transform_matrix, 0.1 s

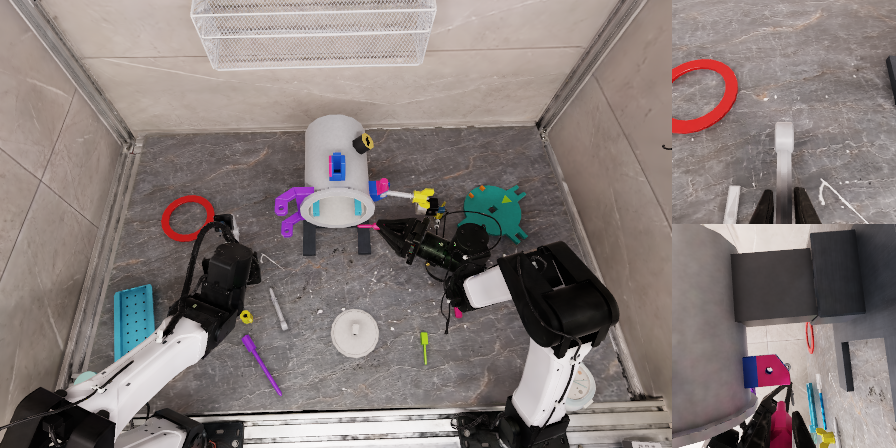R 397 -84 105, 50 86 -5, -9 0 -100, 13. L 356 227 96, 78 11 -61, 11 -99 -4, 11. Camera 33 30 838, 45 -2 -89, -4 -100 0
right matrix: 0.861 -0.094 0.500 0.397 -0.503 -0.003 0.864 -0.084 -0.080 -0.996 -0.050 0.105; gripper: 0.013
left matrix: 0.610 0.110 0.784 0.356 0.037 -0.993 0.111 0.227 0.791 -0.038 -0.610 0.096; gripper: 0.011

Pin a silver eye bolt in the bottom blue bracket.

right matrix: 0.860 -0.094 0.502 0.397 -0.504 -0.003 0.863 -0.084 -0.080 -0.996 -0.050 0.105; gripper: 0.000
left matrix: 0.533 0.132 0.836 0.334 0.048 -0.991 0.126 0.203 0.845 -0.027 -0.534 0.095; gripper: 0.000
